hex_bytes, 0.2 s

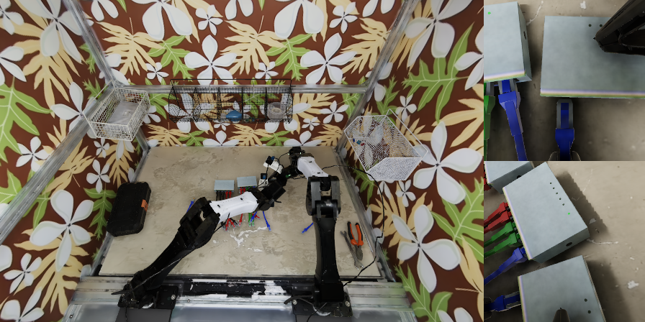R 121 845 592, -72 69 8, 34 26 91, 0. L 83 864 515, 6 78 63, 100 -1 -8, 6. Camera 886, -1 76 65, 100 2 0

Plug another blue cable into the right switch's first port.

7E77F78097FA7E0809FFF804802806800800800FFF
